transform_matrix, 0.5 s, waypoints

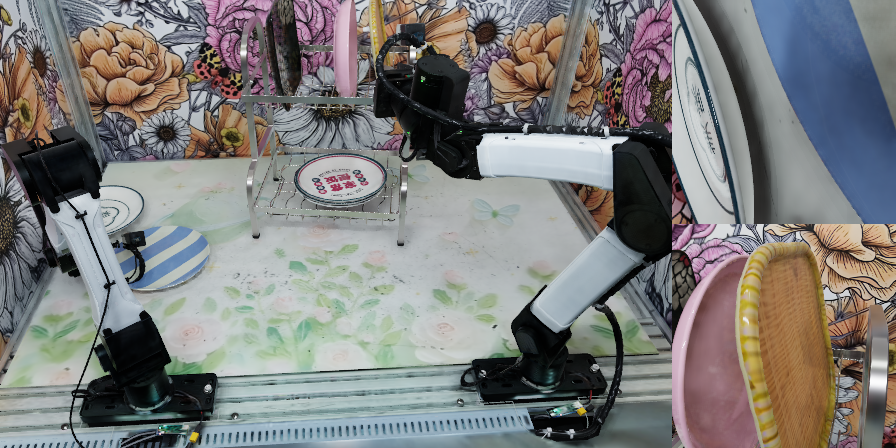R 347 -101 390, 98 15 11, 15 -99 -2, 24. L 385 502 18, 80 17 -57, -56 -11 -82, 0. Camera -556 42 763, 79 -4 -61, -6 -100 -1
right matrix: -0.102 0.152 0.983 0.347 -0.034 -0.988 0.149 -0.101 0.994 -0.018 0.106 0.390; gripper: 0.024
left matrix: 0.203 -0.561 0.802 0.385 -0.979 -0.107 0.173 0.502 -0.012 -0.821 -0.571 0.018; gripper: 0.000

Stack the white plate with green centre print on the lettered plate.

right matrix: -0.131 0.146 0.981 0.338 -0.039 -0.989 0.142 -0.103 0.991 -0.020 0.135 0.398
left matrix: 0.206 -0.565 0.799 0.388 -0.979 -0.116 0.170 0.500 -0.003 -0.817 -0.577 0.024
